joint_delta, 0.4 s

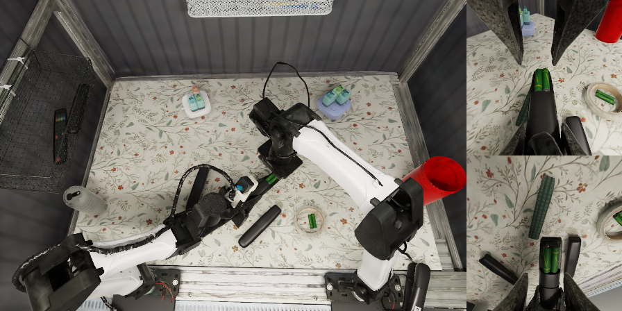R joints 37 111 103 -79 -3 86, 292 -67 154, 0 9 -100, -74 -67 -6, 35. L joints -55 79 27 28 -5 -2, 231 -6 122, 58 -70 -42, -77 -64 0, 33. Camera -1 -3 868, 42 7 -90, 2 -100 -6

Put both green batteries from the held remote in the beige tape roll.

R504516479505478516499 L500500500500500500467
